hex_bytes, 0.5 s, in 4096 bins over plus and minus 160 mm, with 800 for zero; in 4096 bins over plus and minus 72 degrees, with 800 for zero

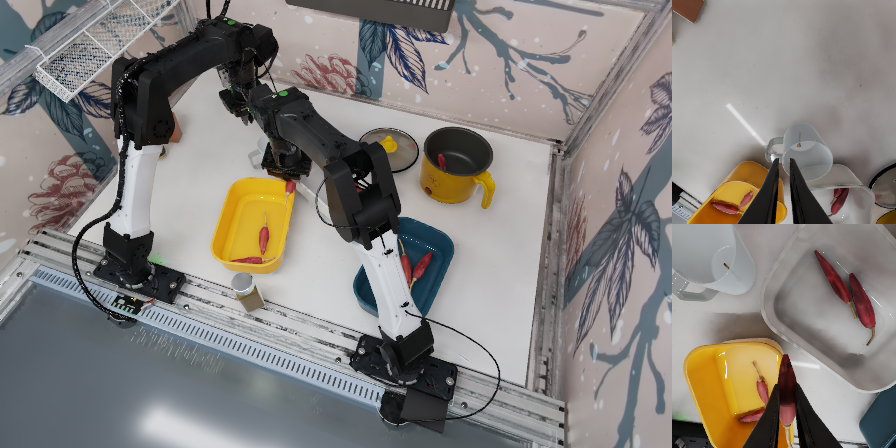R -100 716 614, 0 98 19, 98 4 -18, 17. L -222 703 795, -10 99 12, 83 2 56, 12. Camera 842, 0 83 56, 100 0 0

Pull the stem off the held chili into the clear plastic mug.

C1AD5A6F8A877F0819D8831098B56F5267A48D8856
